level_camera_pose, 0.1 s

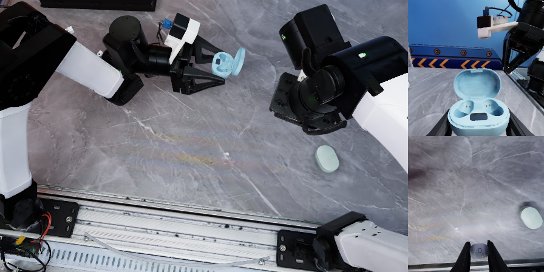R 159 538 299, -4 95 32, 94 15 -32, 19. L 34 550 404, 98 -6 -18, -19 -7 -98, 58. Camera 701, 0 91 42, 100 0 0
R540634325496595532594515468019 L509638351598494482481493402058

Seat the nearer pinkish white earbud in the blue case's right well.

R534626327499583555594520473014 L509638351598494482481492402046
